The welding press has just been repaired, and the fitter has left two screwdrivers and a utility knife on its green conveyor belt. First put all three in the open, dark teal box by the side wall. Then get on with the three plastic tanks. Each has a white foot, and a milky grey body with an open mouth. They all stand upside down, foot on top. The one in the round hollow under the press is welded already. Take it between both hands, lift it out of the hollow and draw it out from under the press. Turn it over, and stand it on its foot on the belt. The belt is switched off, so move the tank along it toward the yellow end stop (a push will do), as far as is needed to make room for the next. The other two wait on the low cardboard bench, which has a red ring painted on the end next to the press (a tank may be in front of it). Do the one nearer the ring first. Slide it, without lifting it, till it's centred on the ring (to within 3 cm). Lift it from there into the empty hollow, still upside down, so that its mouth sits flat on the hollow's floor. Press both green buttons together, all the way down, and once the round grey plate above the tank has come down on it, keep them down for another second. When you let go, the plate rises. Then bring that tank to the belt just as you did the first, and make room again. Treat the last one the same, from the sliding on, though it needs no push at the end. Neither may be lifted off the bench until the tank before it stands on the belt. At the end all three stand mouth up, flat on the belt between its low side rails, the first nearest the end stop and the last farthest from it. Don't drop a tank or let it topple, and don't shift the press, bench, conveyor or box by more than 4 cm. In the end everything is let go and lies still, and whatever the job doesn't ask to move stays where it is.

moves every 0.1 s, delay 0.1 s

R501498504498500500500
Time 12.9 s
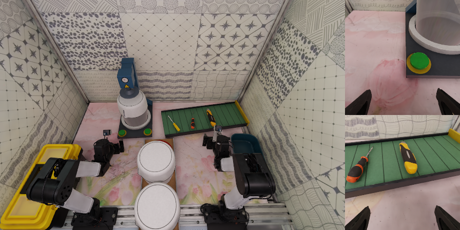C550 R568702382501542591600501498092 L420707372491549587599500510093

R501497509495499499500
R503492519490498498491
R504486528487497497491
R506485533482497497487
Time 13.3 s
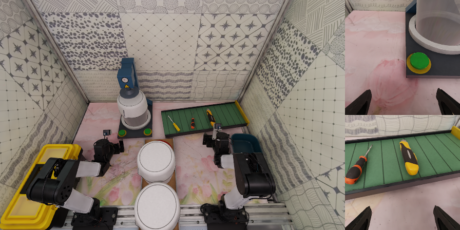C550 R568701386501546589600500499087 L420707372491549587599500510093

R506491531476496496492
R506502530471495497488
R506511527467494497491
R507517523466493498488
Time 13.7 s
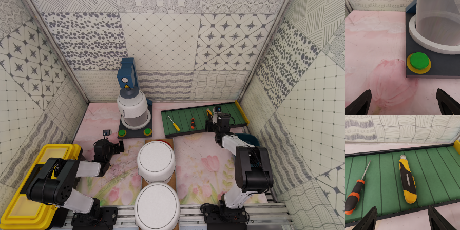C550 R569691402500558582600497502071 L420707372491549587599500510093

R506518521466493499492
R506519517468493500500
R505520515469493500500
R504523510471493501500
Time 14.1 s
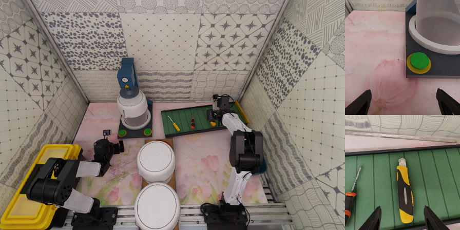C550 R571692416498576565600495508062 L420707372491549587599500510093

R504524508473493502500
R503524501476494502500
R502522497479495502500
R501517489484496502500
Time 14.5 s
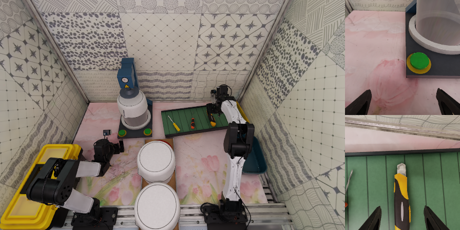C550 R572696425496587549599497514062 L420707372491549587599500510093

R500511486488497502500
R500507486492498502500
R501503492495499501500
R501503495497499501500
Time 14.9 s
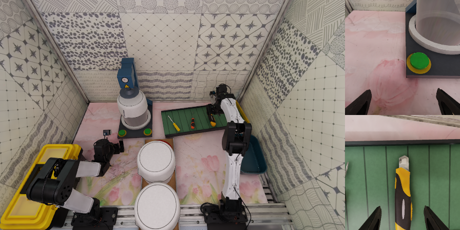C550 R572699423494592540599499516062 L420707372491549587599500510093

R502503497
R502503498
R501503499
R500502499
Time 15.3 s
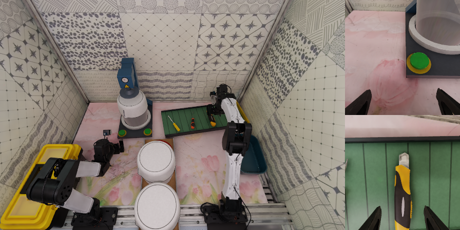C550 R572699422493592538599500517062 L420707372491549587599500510093

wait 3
R500509500500501500500
R501519501500503500500
R501525501
R501525502
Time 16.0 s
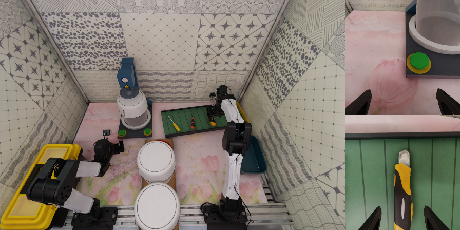C550 R572703422493593536599501517062 L420707372491549587599500510093

R502522505502502500500
R502522506503502500500
R502516505503502500488
R501510504502502500488
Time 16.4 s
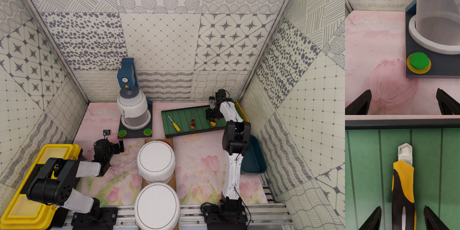C550 R572709421493593536599501517059 L420707372491549587599500510093

R501504504502502500493
R501502504
R502502503
R501503502
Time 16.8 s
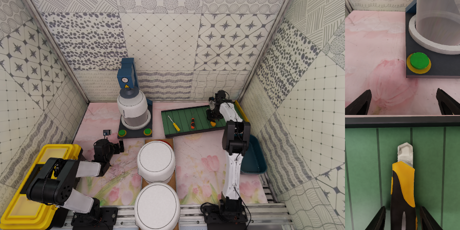C550 R572711422493593537599501517050 L420707372491549587599500510093

R501503501500502500460
R501504500500502500460
R501503499500501500468
R501503499499501500468
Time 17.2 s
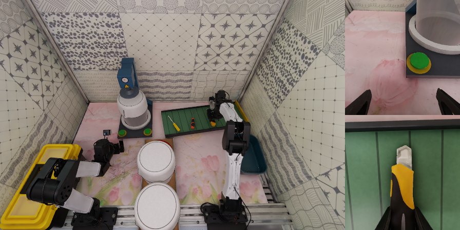C550 R573710423493592538599501516033 L420707372491549587599500510093

R501503499499501499468
R501503499
R501503499
R500503499
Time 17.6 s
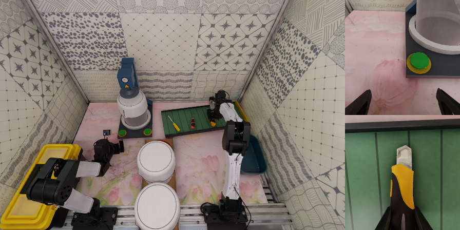C550 R573710423493592538599501515033 L420707372491549587599500510093

R500503499
R500503499
R500503499
R500503499
R500502499
R500502499
R500502499
R500502499
R500502499
R500502499
R500502499
R500502499
R501488497
R503474496
R514461479501499498490
R523448464503498496490
R535443446506498494490
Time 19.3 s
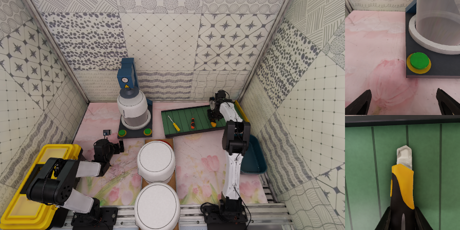C550 R574710420495593537599500514033 L420707372491549587599500510093

R546438434506499491490
R553444428506500489490
R550446440511499488490
R545452446513499488490
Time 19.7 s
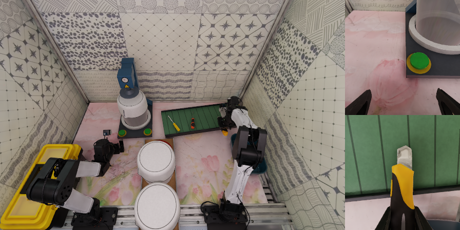C550 R589703397503595532599493512033 L420707372491549587599500510093

R544455448514499487490
R546459449513501486490
R547463448513502486490
R548467448511504485490
